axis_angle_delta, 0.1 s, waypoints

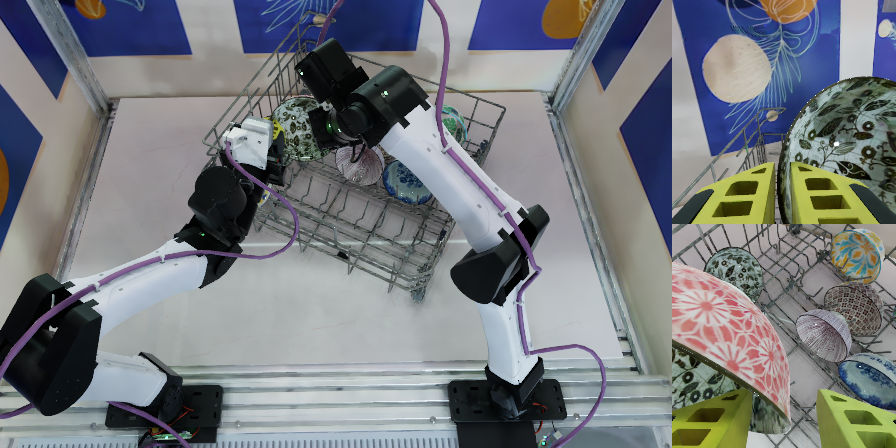R 384 -9 316, 61 14 -78, 29 -96 5, 33. L 384 100 327, 95 -28 13, -28 -96 -7, 5. Camera -179 -4 938, 52 0 -86, -2 -100 -1

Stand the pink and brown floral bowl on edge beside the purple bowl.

right position: 0.2 0.2 0.9; rotation: 0.70 -0.71 -0.05 1.6; gripper: 2.6
left position: 0.0 0.0 0.1; rotation: 0.73 0.09 0.68 0.9; gripper: 0.0
